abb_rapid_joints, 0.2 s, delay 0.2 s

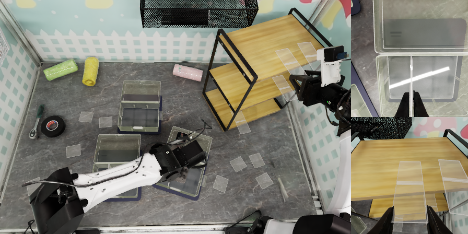R joints -27 84 87 -37 -40 -23, 402 -388 350, 86 29 -41, 31 -95 -1, 44. L joints -63 109 83 -51 -10 -41, 216 -33 80, 26 -9 -96, -32 -95 0, 7. Camera -5 -3 863, 47 -5 -88, -2 -100 4
T_ROB_R: MoveAbsJ [-27.3,83.6,87.1,-36.7,-40.3,-22.6], vmax, fine, tool0;
T_ROB_R: g_MoveTo 43.7;
T_ROB_L: MoveAbsJ [-62.7,108.9,82.6,-51.3,-10.1,-41.4], vmax, fine, tool0;
T_ROB_L: g_MoveTo 6.5;

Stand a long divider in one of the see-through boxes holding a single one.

T_ROB_R: g_MoveTo 0.0;
T_ROB_L: MoveAbsJ [-62.8,109.5,80.4,-48.7,-10.2,-41.7], vmax, fine, tool0;
T_ROB_L: g_MoveTo 0.0;
